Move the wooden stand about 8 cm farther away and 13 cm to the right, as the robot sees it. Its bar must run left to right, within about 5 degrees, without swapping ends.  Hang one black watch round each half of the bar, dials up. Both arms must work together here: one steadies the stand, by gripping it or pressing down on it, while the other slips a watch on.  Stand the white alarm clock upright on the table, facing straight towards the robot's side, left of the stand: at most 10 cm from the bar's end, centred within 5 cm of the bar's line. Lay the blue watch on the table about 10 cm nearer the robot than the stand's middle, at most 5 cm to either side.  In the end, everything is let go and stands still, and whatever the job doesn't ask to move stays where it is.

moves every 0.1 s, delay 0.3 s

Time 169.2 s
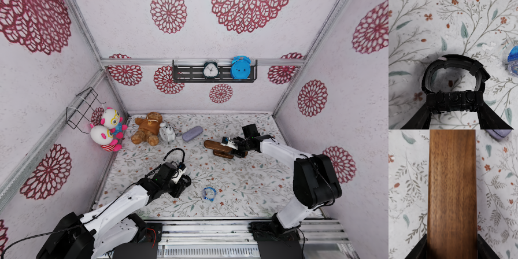C550 R553683364458584535526474593050 L484690316541585532580483442053

L511488525484476490490
L511488524483475491490
L511489525483475491490
L511489525482475491490
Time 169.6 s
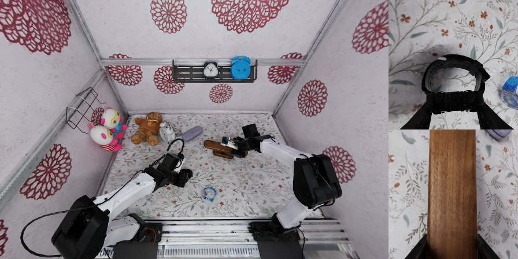C550 R553683364458584535526474593050 L487688324541587529589470465053

L510490525482475491490
L509490525482475491490
L510490525482476491490
L510491524481476492490
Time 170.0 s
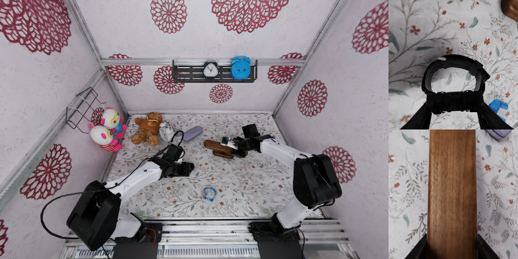C550 R553683364458584535526474593050 L490685332541588526591460490053

L510491524481476492490
L509492524481476492490
L509492524480475492490
L509492524480475492490
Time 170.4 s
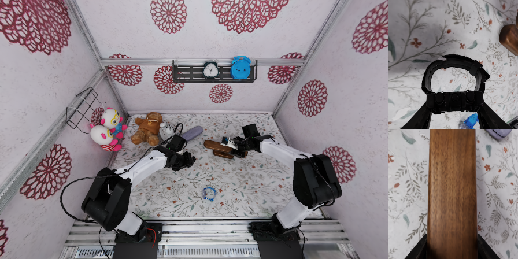C550 R553683364458584535526474593050 L494683341542588523587454516053

L509492524480475492490
L509492523480476492490
L508492524479476492490
L508493524479476492490
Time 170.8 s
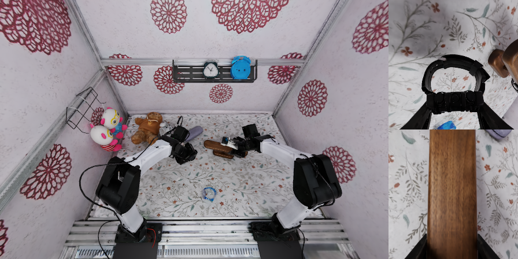C550 R553683364458584535526474593050 L498680350543588519578453542053

L508493524478475492490
L508494522478476492490
L505497513482482494490
L503498510483483495490
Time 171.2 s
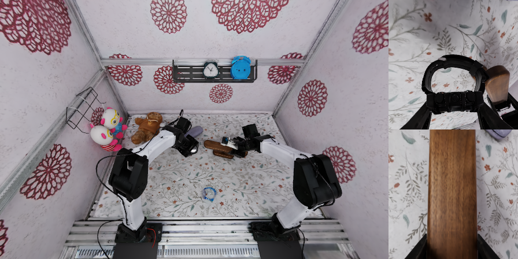C550 R553683364458584536526474593050 L502677360546587517563455564053

L502498509483485495490
L503497513485485495490
L501498510487488496490
L499500505488489497490
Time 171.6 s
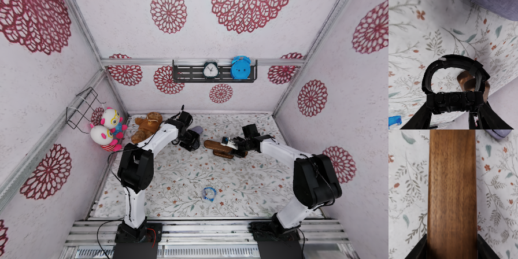C550 R553683364458584536526474593050 L505675366548586514548461579053

L500501504488491497490
L500501505489491497490
L500501506490492497490
L499501505490492497490
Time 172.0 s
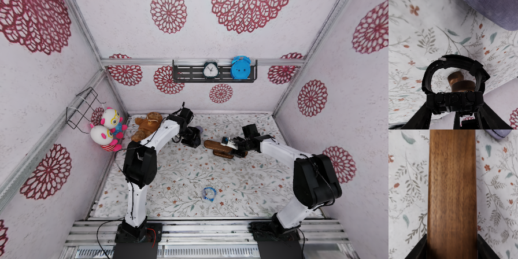C550 R553683364458584536526474593050 L506674371550586513538465586053

L500500506490492497490
L499501504491493497490
L497502501492495498490
L496504498493496498490
